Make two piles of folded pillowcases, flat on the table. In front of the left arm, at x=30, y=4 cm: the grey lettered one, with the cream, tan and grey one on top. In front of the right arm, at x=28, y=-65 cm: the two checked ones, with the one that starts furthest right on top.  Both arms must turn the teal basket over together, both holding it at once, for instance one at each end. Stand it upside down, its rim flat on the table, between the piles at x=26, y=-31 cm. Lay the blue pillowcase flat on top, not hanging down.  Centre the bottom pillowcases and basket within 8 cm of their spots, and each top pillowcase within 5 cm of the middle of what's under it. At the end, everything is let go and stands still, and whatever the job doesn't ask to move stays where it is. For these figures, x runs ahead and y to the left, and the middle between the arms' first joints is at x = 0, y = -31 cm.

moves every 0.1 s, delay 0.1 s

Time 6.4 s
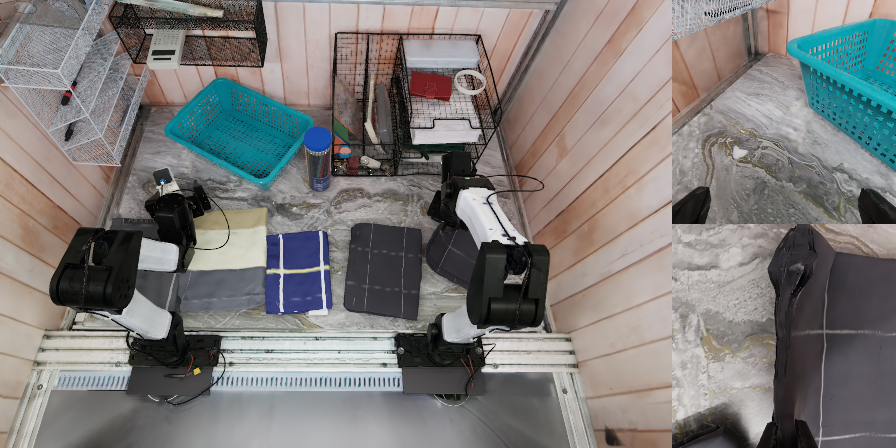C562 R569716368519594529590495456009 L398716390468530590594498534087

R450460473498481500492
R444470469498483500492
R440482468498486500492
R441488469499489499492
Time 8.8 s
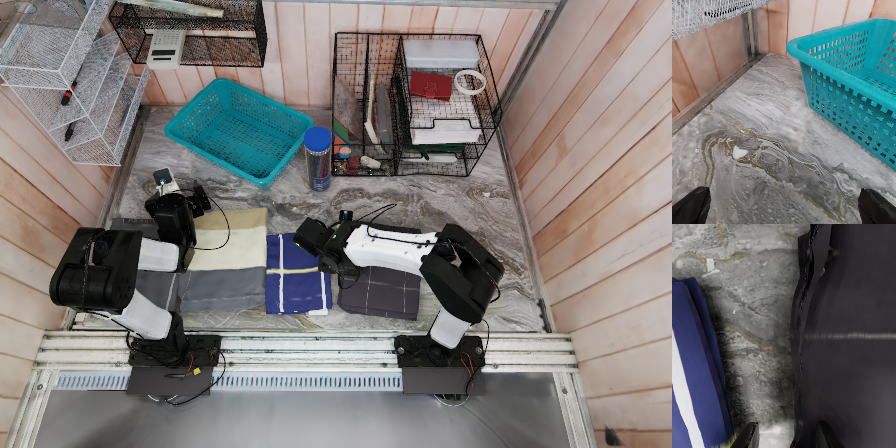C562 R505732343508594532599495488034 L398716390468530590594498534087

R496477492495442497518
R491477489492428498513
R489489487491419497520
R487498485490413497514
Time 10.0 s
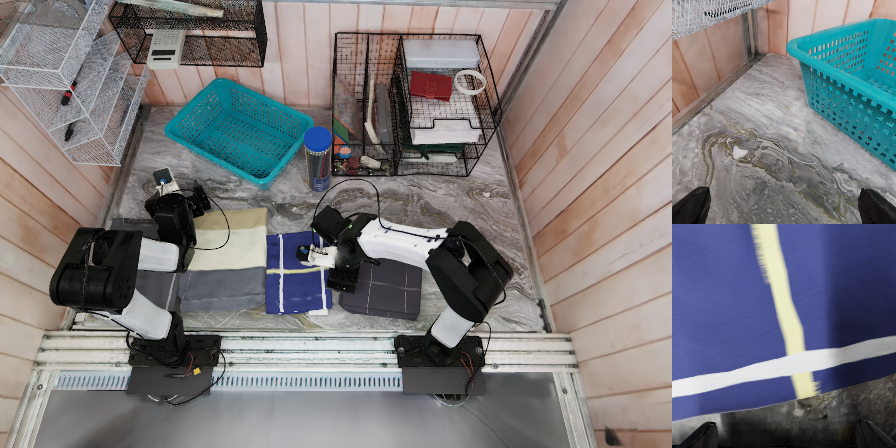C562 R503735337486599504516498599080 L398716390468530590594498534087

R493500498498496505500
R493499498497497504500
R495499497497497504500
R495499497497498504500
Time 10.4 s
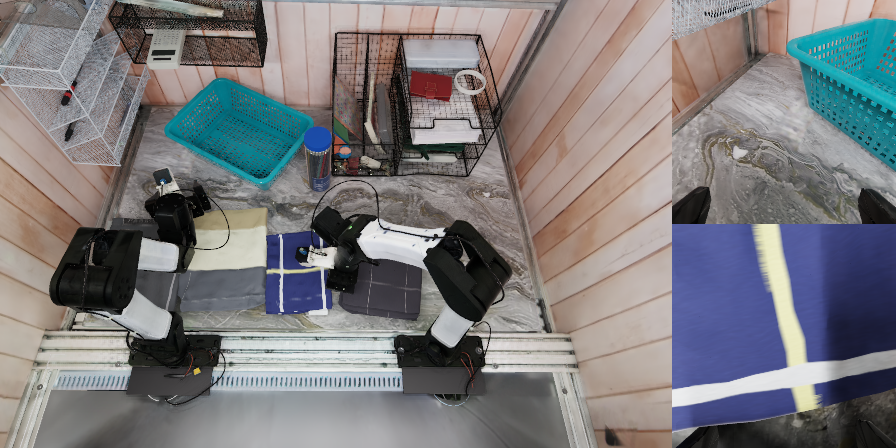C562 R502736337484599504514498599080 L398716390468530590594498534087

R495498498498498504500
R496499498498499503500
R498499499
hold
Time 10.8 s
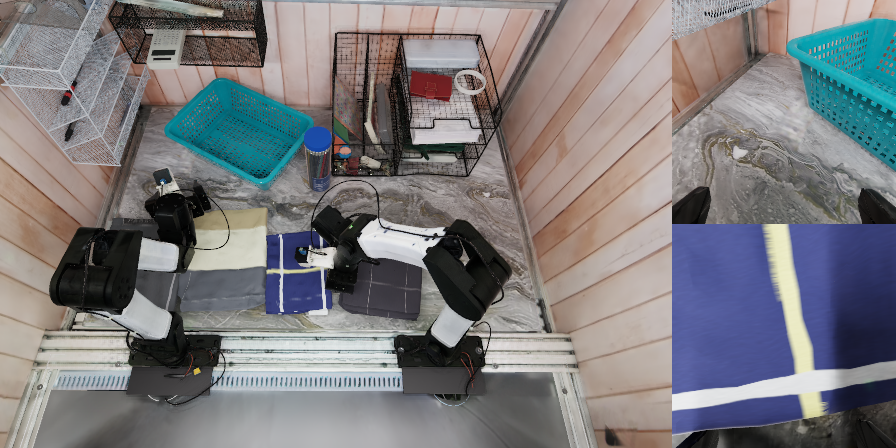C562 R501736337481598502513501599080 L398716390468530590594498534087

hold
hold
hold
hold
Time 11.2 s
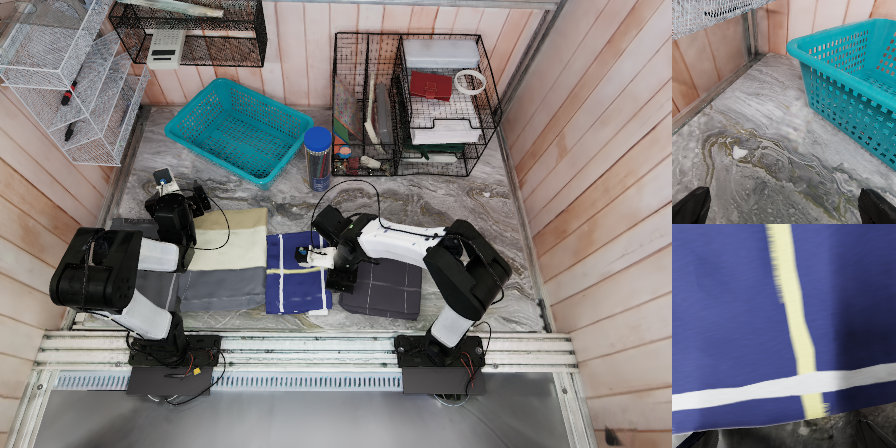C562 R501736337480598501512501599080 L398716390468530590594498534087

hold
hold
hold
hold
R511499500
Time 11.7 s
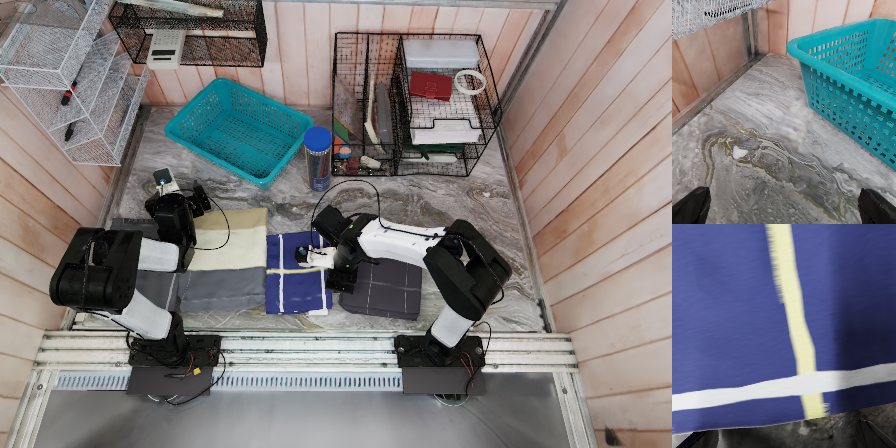C562 R501736337480598501512501599080 L398716390468530590594498534087

R521499499
R537498504501498499500
R546495510501495500500
R553495514501493500500
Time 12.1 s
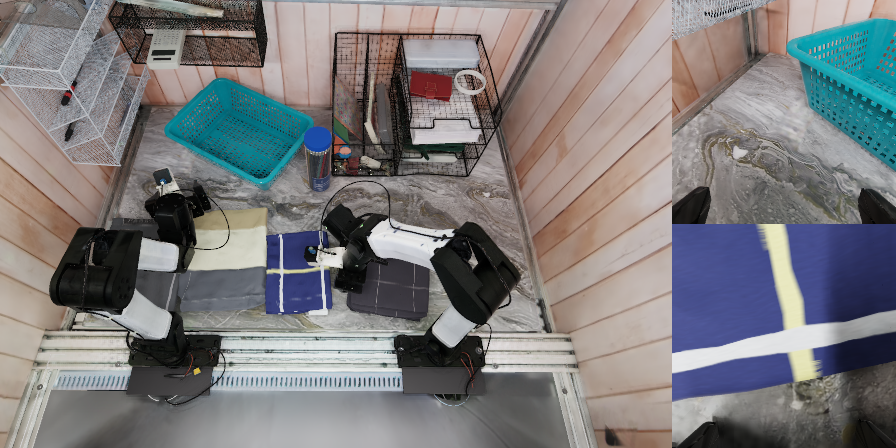C562 R510736339480598502515501599080 L398716390468530590594498534087

R556497513500490500500
R556498511500488499500
R556498509500486500500
R555499508500485500500
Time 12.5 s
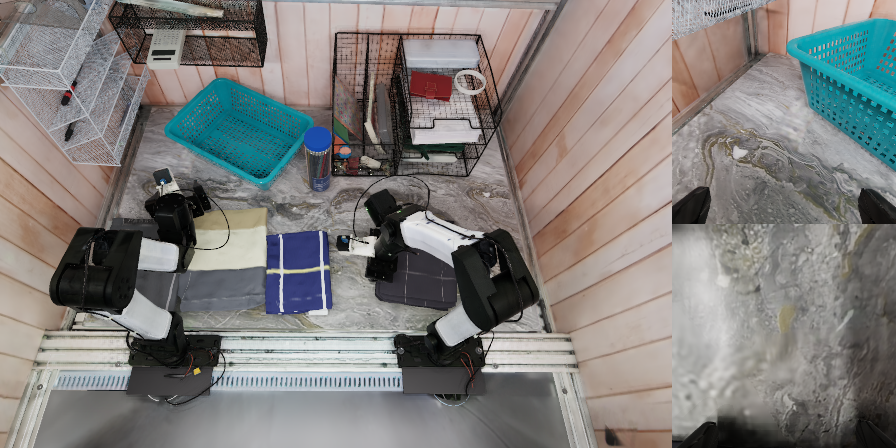C562 R530736346480598502513500599080 L398716390468530590594498534087

R555499508499485500500
R549498506499485500500
R544498506499485500500
R515488502499487500500
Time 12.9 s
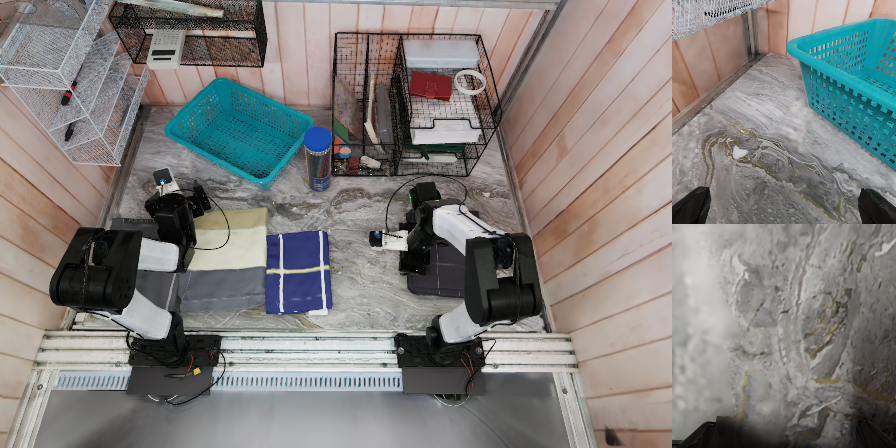C562 R546736349480598502508500600080 L398716390468530590594498534087

R491478498499490500500
R465472492499502502500
R454469488499516503500
R448473485498536505494
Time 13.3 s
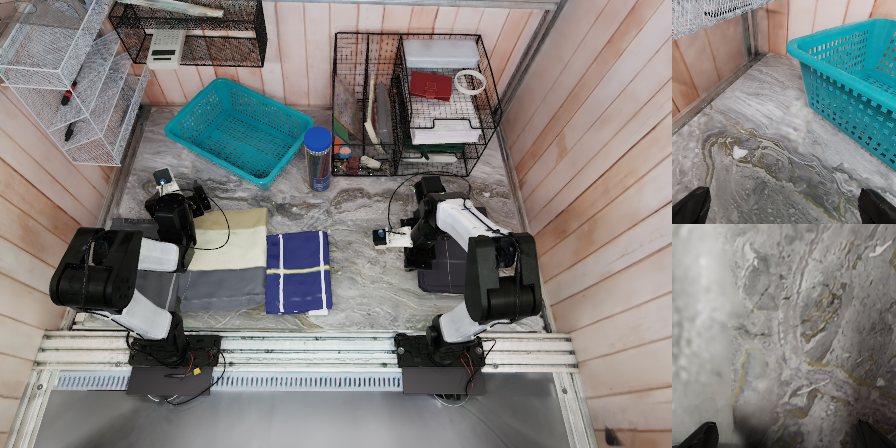C562 R542731349479598502502499600080 L398716390468530590594498534087

R445478486498550507494
R443483486497561508493
R444487487498567508500
R444488491498572508493
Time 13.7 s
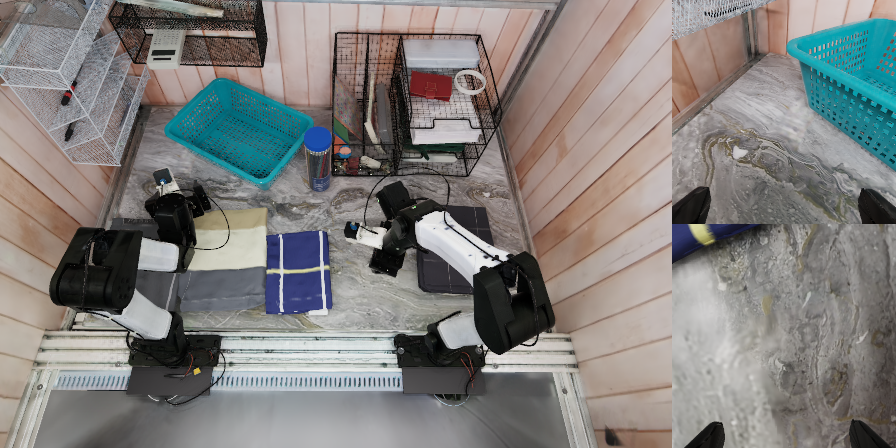C562 R523725343476597509541502591071 L398716390468530590594498534087

R442487494500576509495
R441485497502577509494
R437482500504579510500
R442481504505571510500
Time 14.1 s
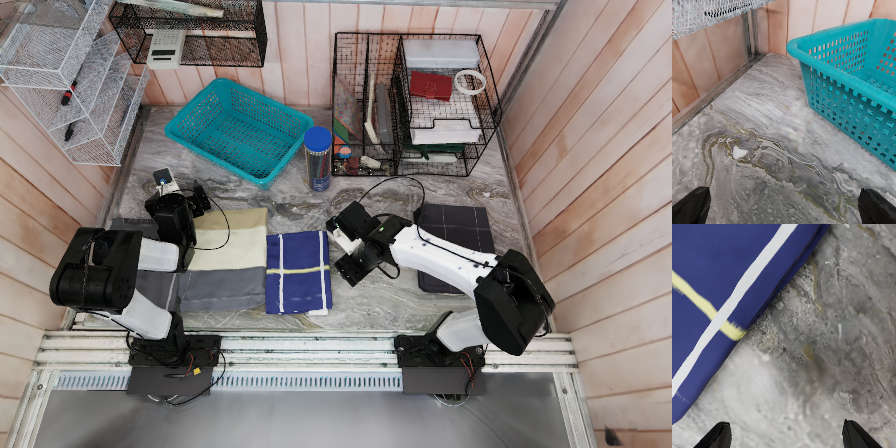C562 R509724337481597517577505563064 L398716390468530590594498534087

R452483506506564509500
R472487508505547507500
R493491510505532504500
R504493510504519501500
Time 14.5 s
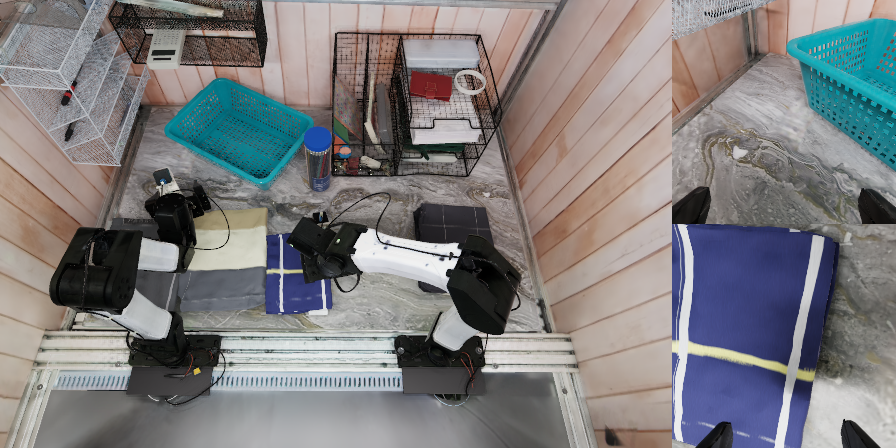C562 R493721336486595527598510516063 L398716390468530590594498534087

R503494509504511500500
R501493508504507500500
R500493508505505500500
R499494507504503500500
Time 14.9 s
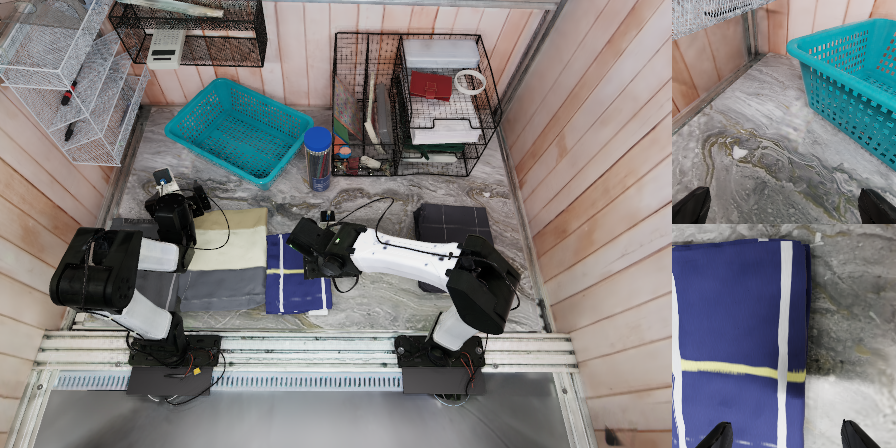C562 R494721337488595530599510508063 L398716390468530590594498534087

R499496504503501499500
R499498502
hold
hold
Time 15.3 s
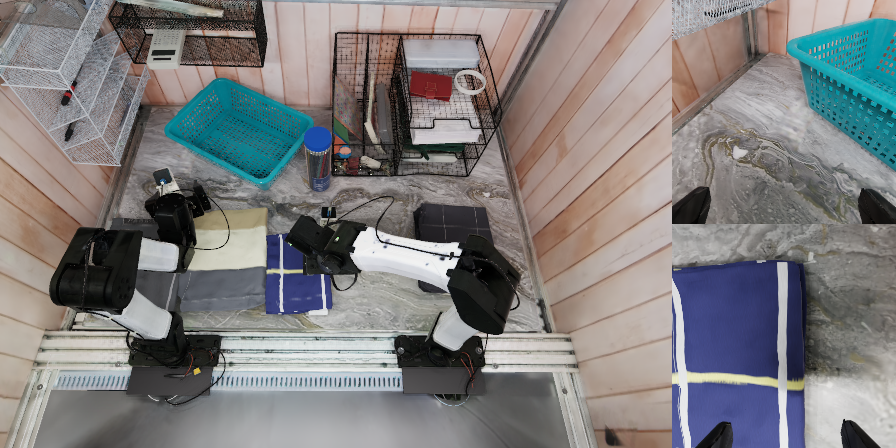C562 R494720339489594533599509506063 L398716390468530590594498534087

hold
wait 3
R502515500
R503529501
R503540501
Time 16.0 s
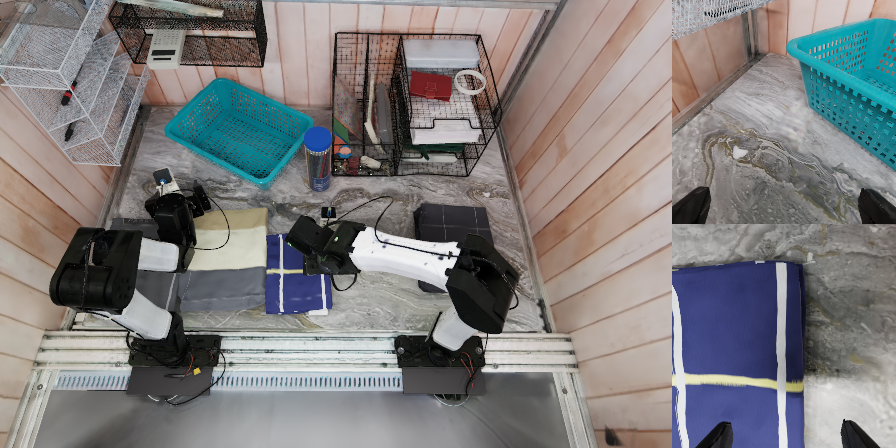C562 R494722339490594533599509506063 L398716390468530590594498534087

R502544500
R498533502
R496524503501499504500
R496516503501499504460
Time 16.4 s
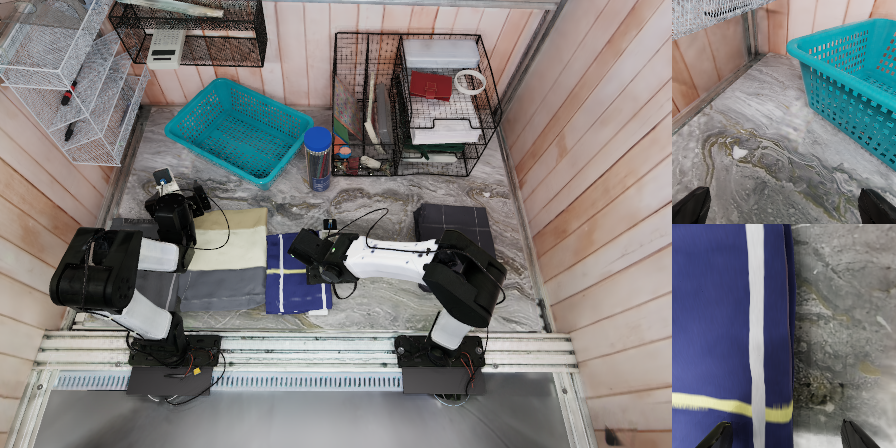C562 R496733338492595531600506506063 L398716390468530590594498534087

R497514502501499503460
R501512500500499501460
R504512498499499500476
R505511497498499499488
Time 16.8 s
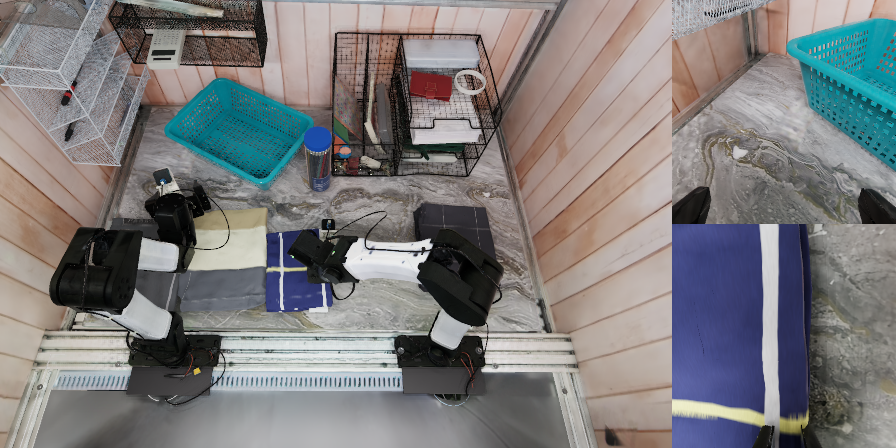C562 R493735340488593535599510506009 L398716390468530590594498534087

R506510496497499499492
R506510496497499499492
R506510496497499499492
R506509496497499498492
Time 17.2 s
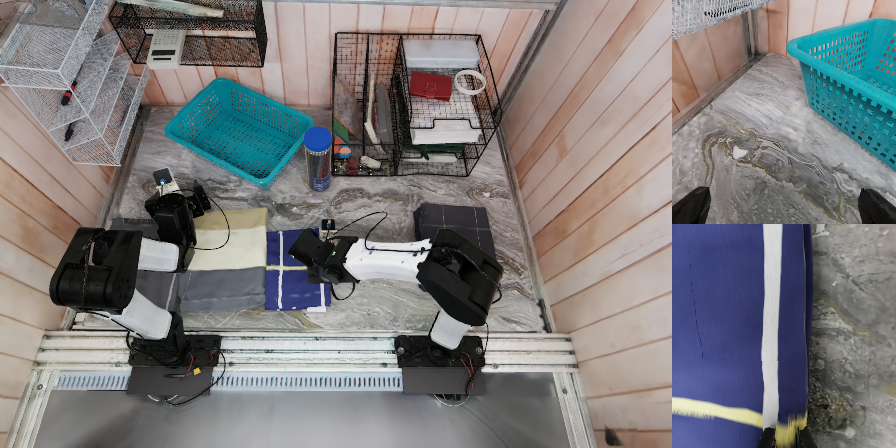C562 R493735340488593535599511507009 L398716390468530590594498534087

R506508495497499498492
R506508495497499498492
R506508495497499498492
R510494496497500497492
R514481496498500496492
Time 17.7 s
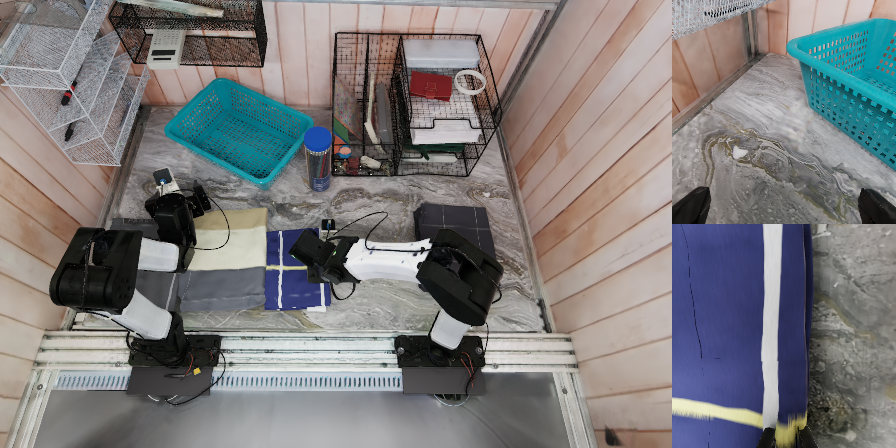C562 R493735340487593534599511507009 L398716390468530590594498534087

R518464498498501495492
R522449499498502494492
R525438502500503496492
R531436503501504498492
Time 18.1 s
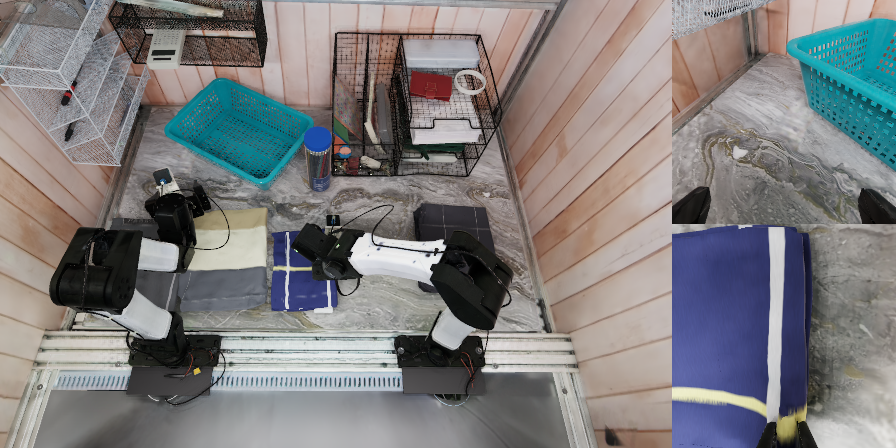C562 R498728340492594532600506505009 L398716390468530590594498534087

R545444503500505497492
R555450504500505497492
R563463506500504497492
R567473506
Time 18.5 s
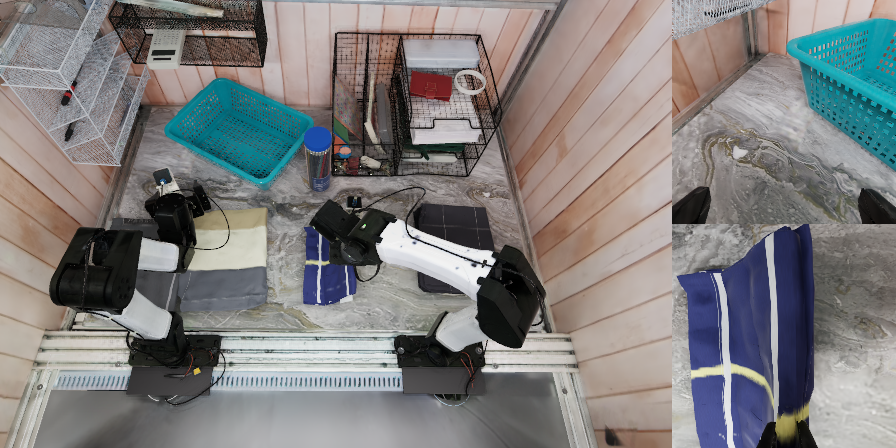C562 R510712343496594533600505498009 L398716390468530590594498534087

R568484505500499499492
R569494502499497498492
R565497501498495499492
R562497503499494500492
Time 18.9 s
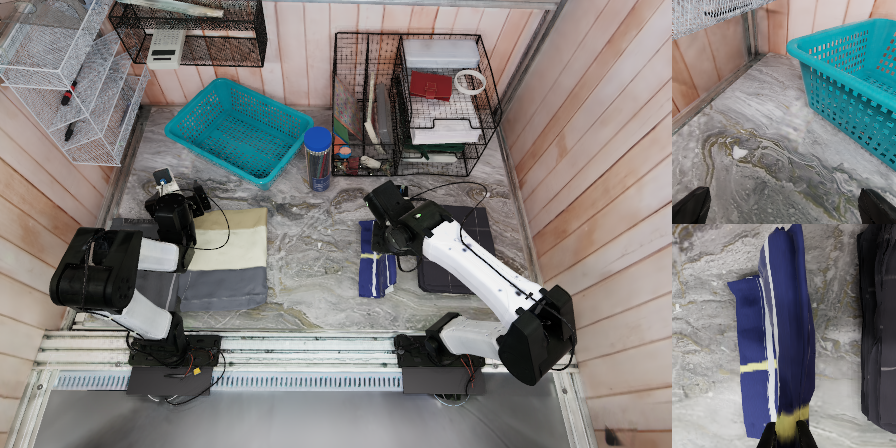C562 R537708346500594533599504489009 L398716390468530590594498534087

R560496505500492501492
R558496505501491501492
R556496506501490501492
R554496507502489502492
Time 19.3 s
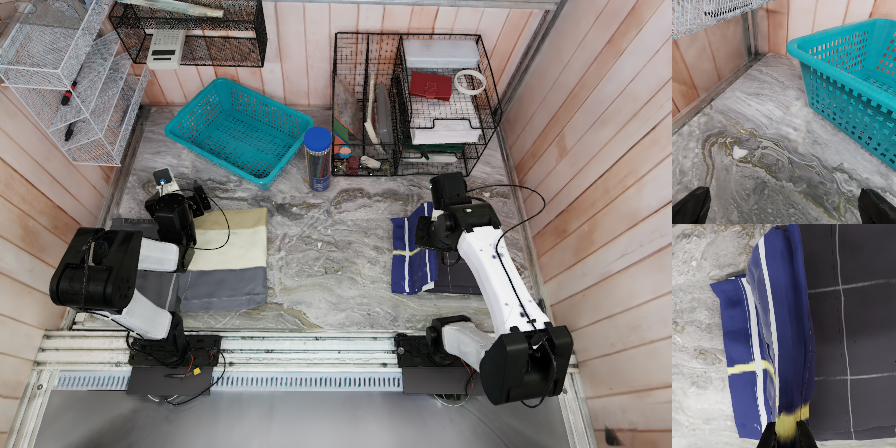C562 R561708348502595531599503483009 L398716390468530590594498534087

R550502509503488502492 L512501492494501499500
R547507512504488502492 L524503483488503499500
R541513517506488501492 L538503473481504498492
R538519519507489500492 L543506466476504497492
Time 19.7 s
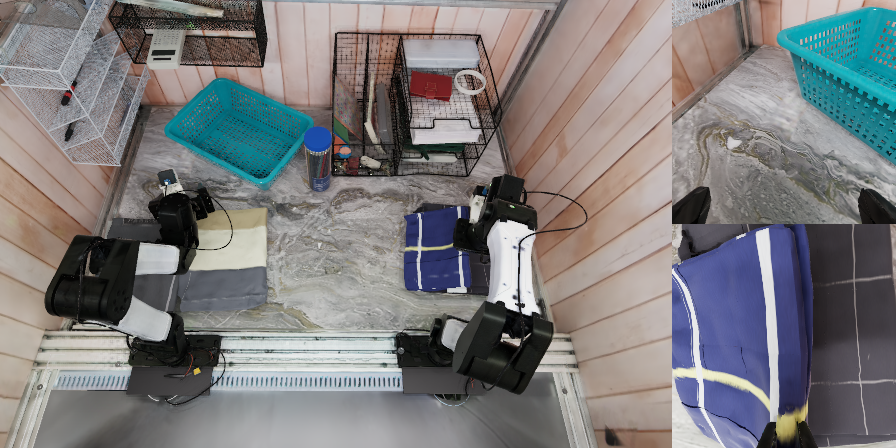C562 R580713347500596526599505484009 L405714387472536589595499530084

R535524519508490500492 L544514460470503498492
R535528518508491500492 L541521455466502499500
R530524518508493499492 L538526450463501501493
R525519518509493499492 L535525447463500502495
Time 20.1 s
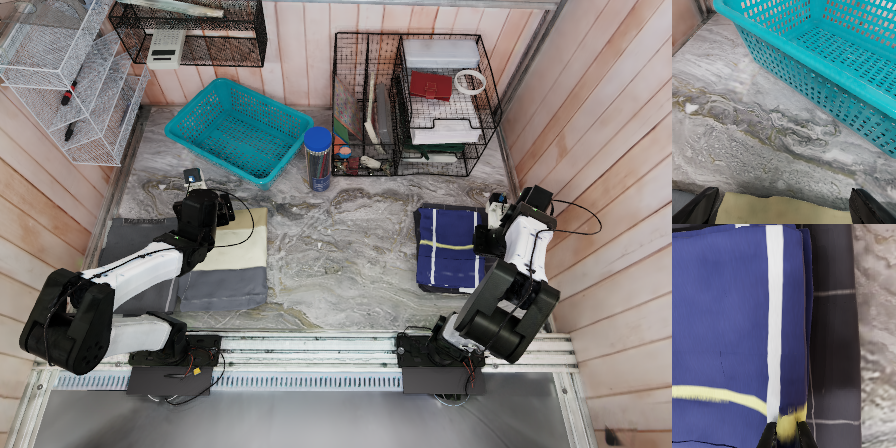C562 R591722349497596526599506487009 L422714380482554582598501520075

R518514517508494499492 L534521446464500502493
R515512514507495499492 L533520446465500502495
R508507510506496499524 L533519446465500503493
R503503506504498500524 L534518445465501502495
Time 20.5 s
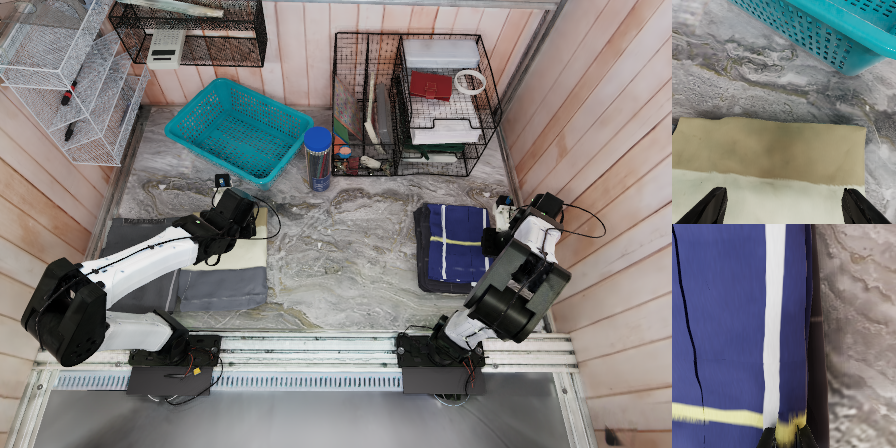C562 R598728352497595530599506491011 L438717367488576563599506512066

R499489503503498500519 L531514449468501502495
R495477501 L526512453471501502500
R488456501 L512509464479499502500
R481437502 L500506475486498503500
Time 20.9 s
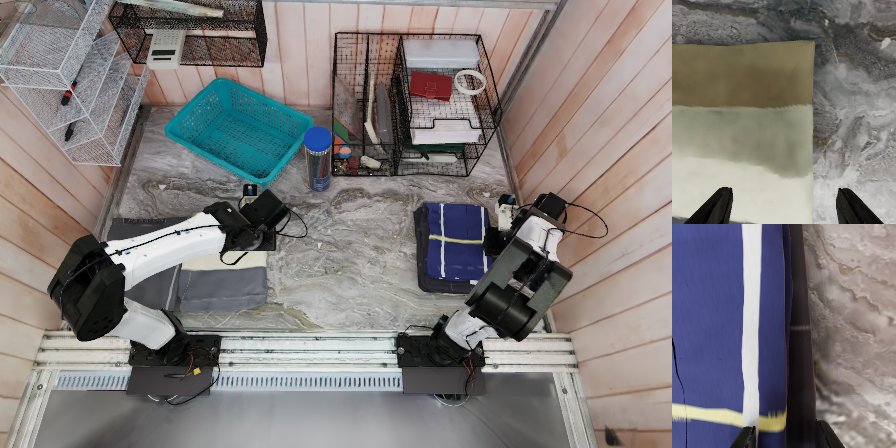C562 R599726352497595531600505492032 L452720354491592539600508505061

R478434502503499501500 L493504484492497503500
R476442499 L493501490495498503500
R481467494499502503500 L495500493496499503500
R486484492498502503500 L495500494497499503500
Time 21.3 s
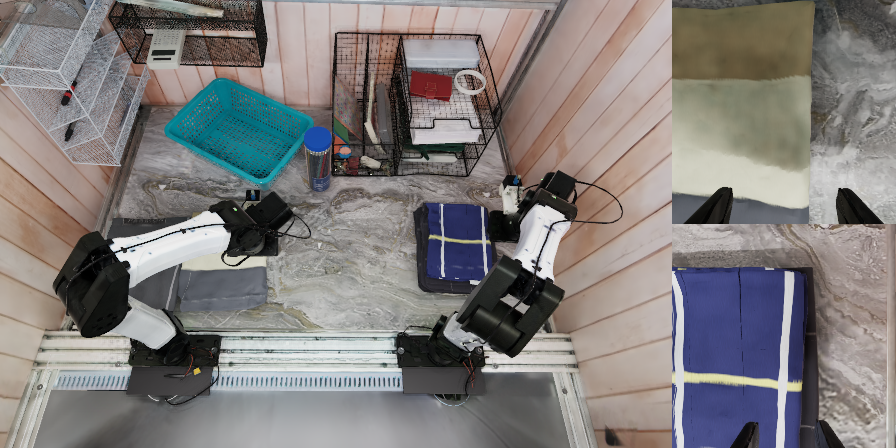C562 R595710355499594534600503494032 L451721352489593534599509506061

R491491494499502502500 L496500495498499502500
R494490498 L497501496
R495489500 L499500498
R496489501
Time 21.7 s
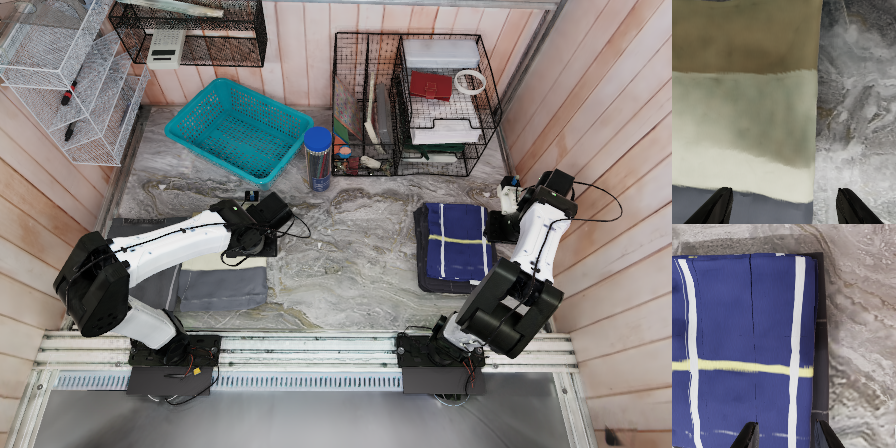C562 R593709353497595531600506493032 L450721351488594533599510507061

R497489502
R499491503
R499495503
R500498502
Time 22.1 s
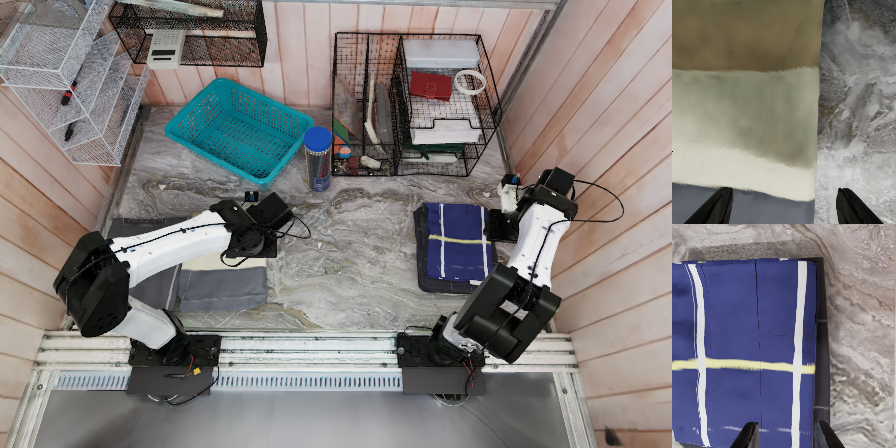C562 R592706353498595533600505492032 L450721350488594532599511507061

hold
hold
L505514498500502500500
L511529494500503500500
L509540494
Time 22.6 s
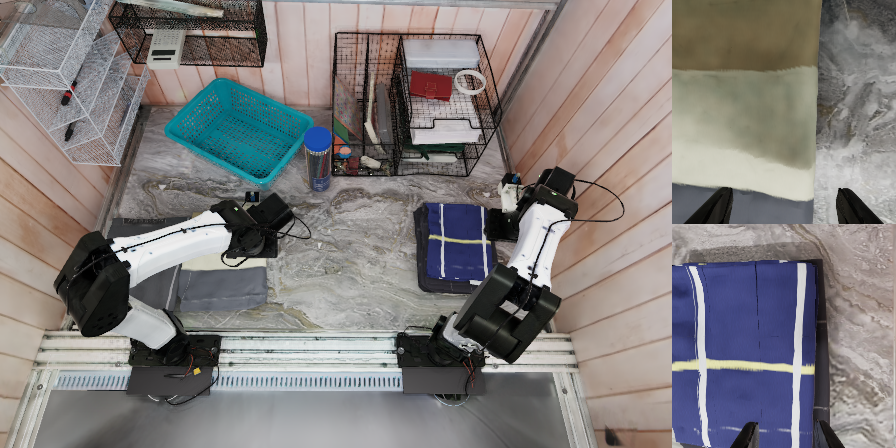C562 R592706353498594533600505492032 L451722350488594532599511506061

L504544496
L502534502
L503526504503499498500
L503518505503499498460
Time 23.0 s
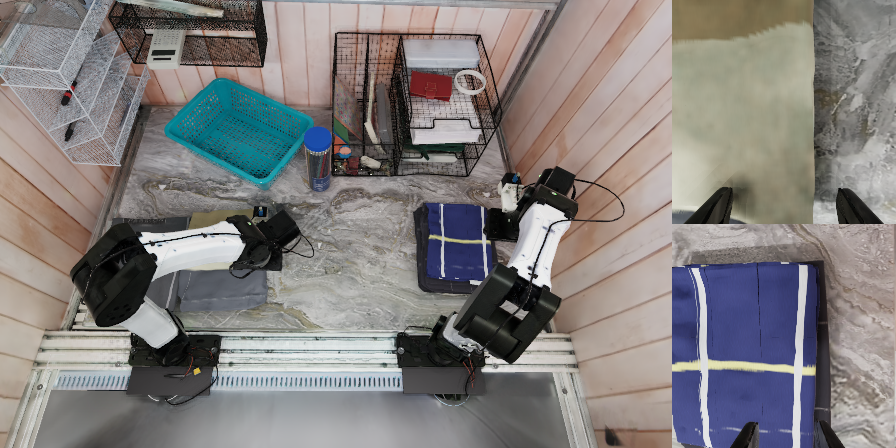C562 R592706353497594533600505492032 L452735348487594531599513503061

L501515503502499498460
L501511502501500498460
L500511499500500498477
L496512496498500500490
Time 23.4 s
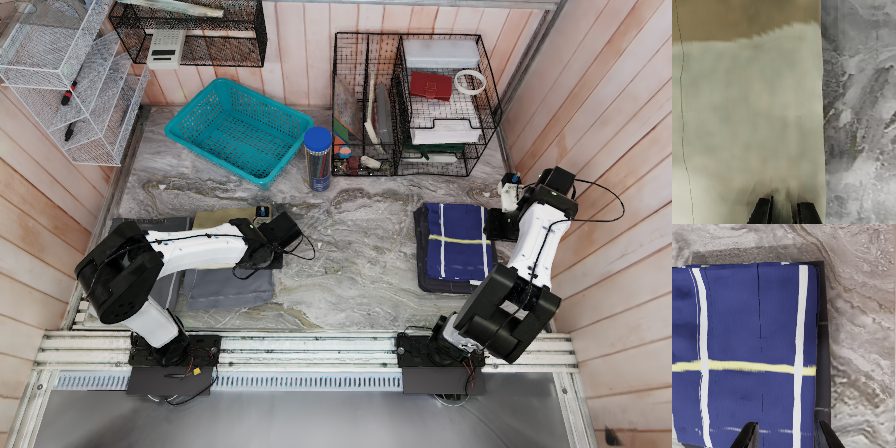C562 R592706353497594533600506492032 L454736350489593534599511504010

L495511495498500501491
L495511495497500501491
L495511495497500501491
L495510495497500501491
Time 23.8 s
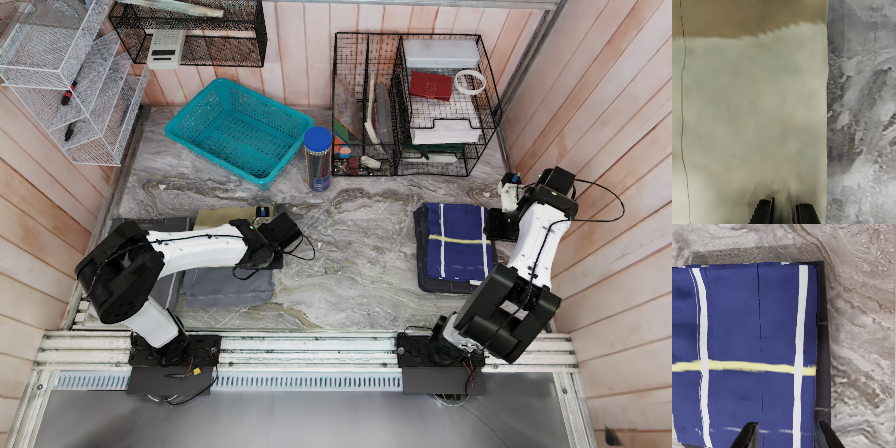C562 R592706353497594533600506492032 L454736350489593535599510504009

L495510495497500501491
L505503494497501498491
L514497494498501496491
L530497494498502496491
L546498494498503496491
L554500495498503497491
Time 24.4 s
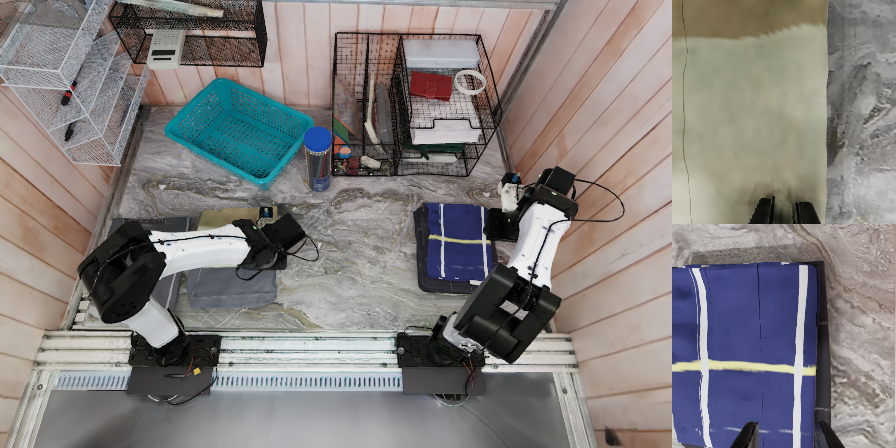C562 R592706353497594533600506492032 L459736349491593534600509502009

L553500496498502498491
L542501496
L532503496
L516503496498498500523
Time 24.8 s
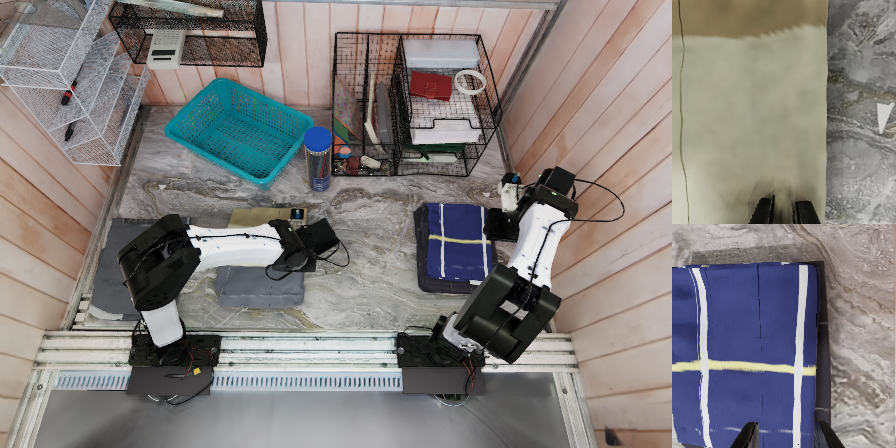C562 R592706353497594533600506492032 L478736348495594535600506498009

L505503497498498500523
L499502497498499500518
L497502497
L497502497
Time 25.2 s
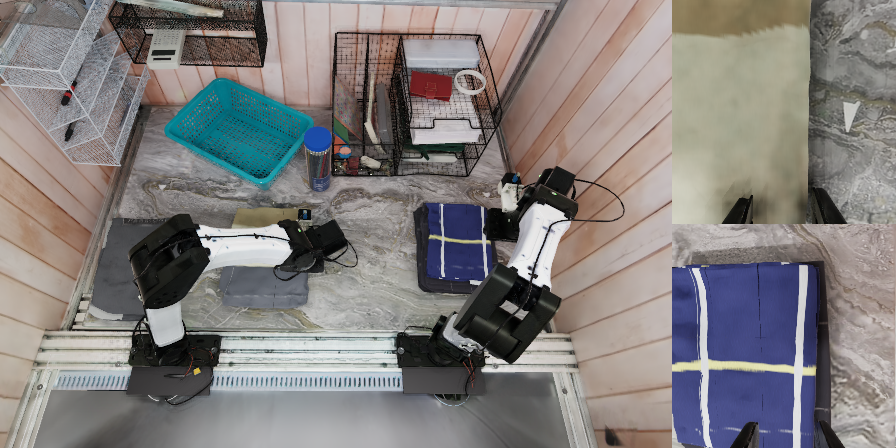C562 R592706353497594533600506492032 L480736348496594534600505499031

L497502497
L497488497
L496474497
L486467497
L478464499
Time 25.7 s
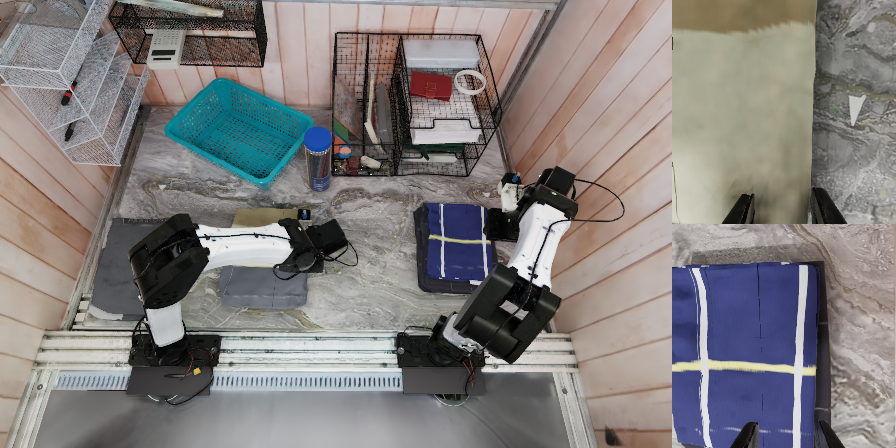C562 R592706353497594533600506492032 L479734347494595531600507499031

L455469497502501500507
L433479495502501501507
L416488493501503504509
L414489493501504503505
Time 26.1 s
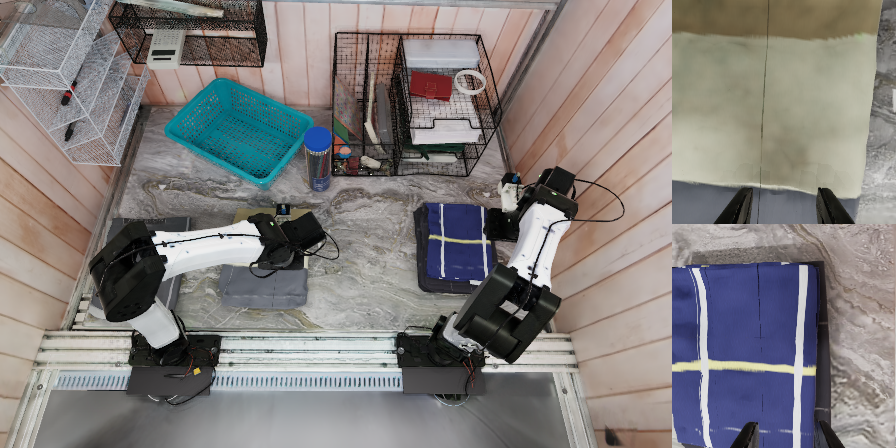C562 R592706353497594533600506492032 L464727345494595532600506501038

L417488495502506502508
L418488494502507502505
L418490493501509502508
L418491492501511503505
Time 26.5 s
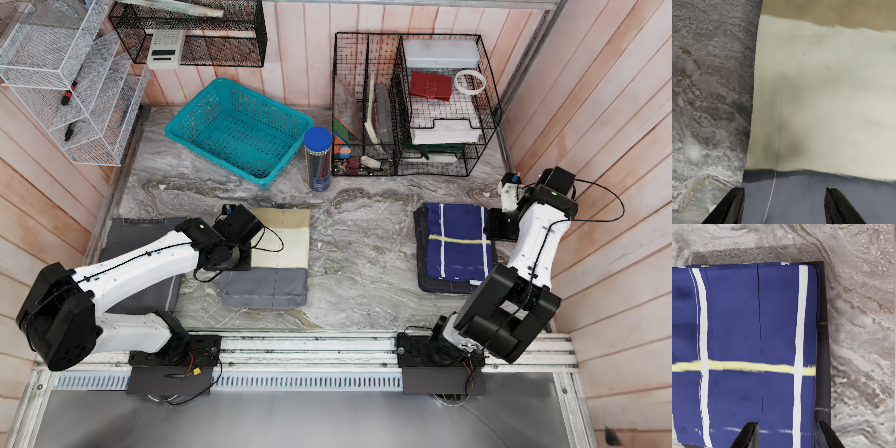C562 R592706353497594533600505492032 L431724344492594532600507505049

L420493490500512504508
L423494489499515504505
L437496491499517504506
L451497493499519503500
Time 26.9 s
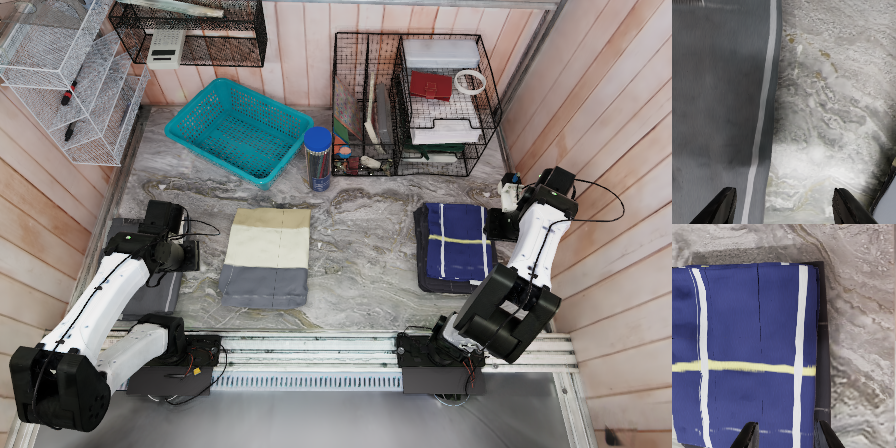C562 R592706353497594533600505492032 L405722342489594531599508510057

L478498498501520502500
L495498502502517501500
L503497505503514501500
L503497505503509501500
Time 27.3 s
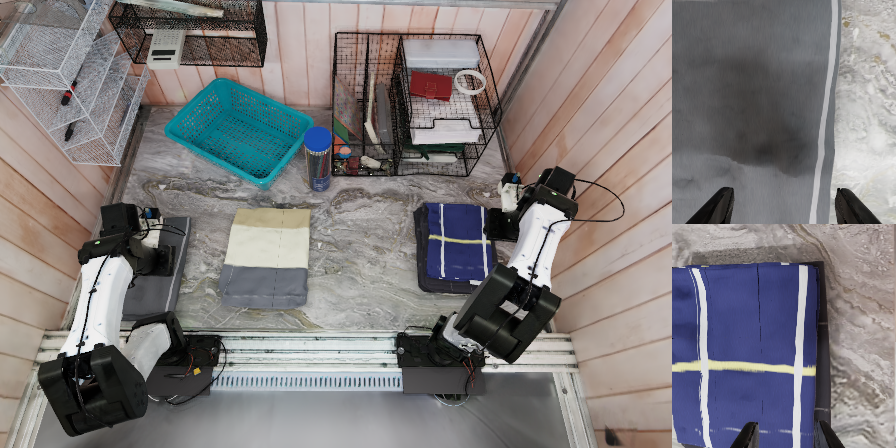C562 R592706353497594533600505492032 L396722340492595530600509499059

L502497505503506501500
L501497505503504501500
L500497504503502501500
L499497504503501501500
